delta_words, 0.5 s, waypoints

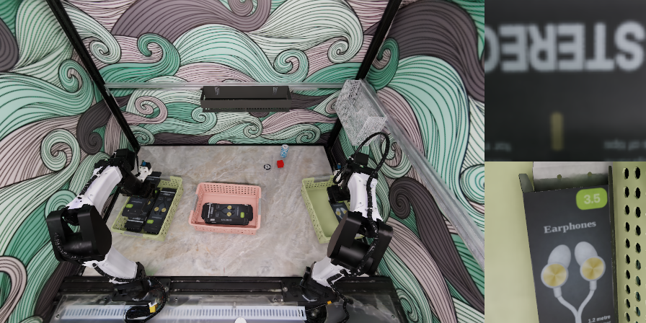R 405 735 430, 23 95 20, 97 -25 4, 83. L -414 750 457, 3 99 16, 99 -1 -13, 70. Camera 883, 0 76 65, 100 1 0

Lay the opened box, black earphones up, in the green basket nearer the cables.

R left 2 down 34 away 53 tipaway 1 ccw 4 tipleft 10 close 14 L down 26 near 1 tipaway 0 close 5
